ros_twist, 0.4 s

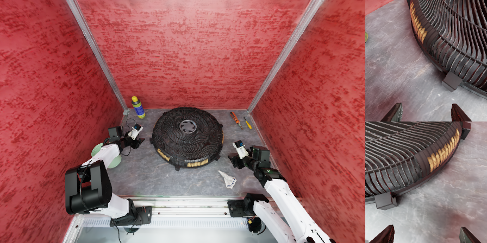R 259 -291 109, 69 19 -70, 36 -93 11, 66. L 417 306 107, 65 -40 -65, -61 -78 -13, 51. Camera -25 52 797, 63 -4 -77, -6 -100 1

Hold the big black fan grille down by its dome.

right_twist: {linear: {x: -0.108, y: 0.035, z: -0.031}, angular: {x: -0.13, y: 0.37, z: 0.33}}
right_gripper: {position: 0.066}
left_twist: {linear: {x: 0.015, y: -0.013, z: -0.033}, angular: {x: 0.22, y: 0.28, z: -0.60}}
left_gripper: {position: 0.050}
